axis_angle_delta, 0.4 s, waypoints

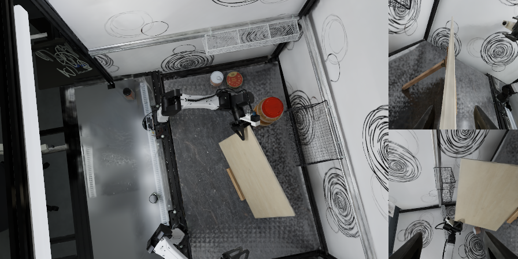R 275 -361 408, 83 51 -21, -19 -9 -98, 70. L 418 103 276, 16 -97 -18, -86 -23 45, 46. Camera 139 -16 1537, 3 15 -99, 98 -18 0

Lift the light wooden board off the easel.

right position: 0.0 0.0 0.0; rotation: 0.80 0.59 -0.12 0.1
left position: 0.8 -0.3 0.2; rotation: 0.34 -0.92 0.17 1.0; gripper: 4.5
